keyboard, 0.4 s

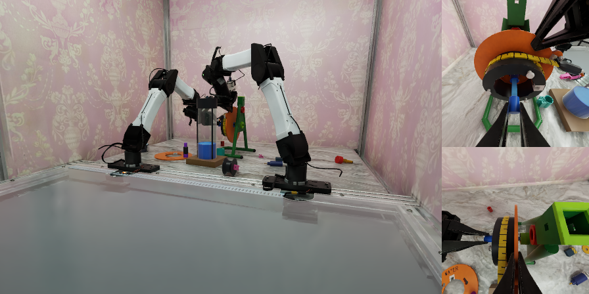R 45 55 1210, 32 70 64, 90 -2 -44, 5. L -13 123 1281, 85 29 -44, -45 -4 -89, 16. Camera 273, 0 19 98, 100 0 0

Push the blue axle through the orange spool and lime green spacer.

R> x5 L> d10 f1 s5 x16
